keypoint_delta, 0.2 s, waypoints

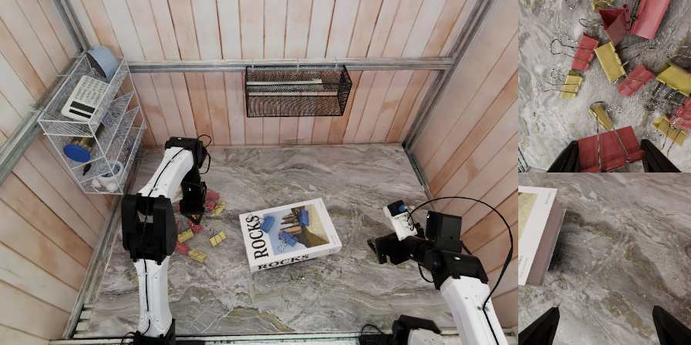R 346 736 375, -25 72 65, 93 1 36, 88. L -196 779 476, 2 97 -23, -6 23 97, 54. Camera 886, 0 77 64, 100 1 0

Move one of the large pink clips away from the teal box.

R500500500500500500500499500 L506501509486495487478505522
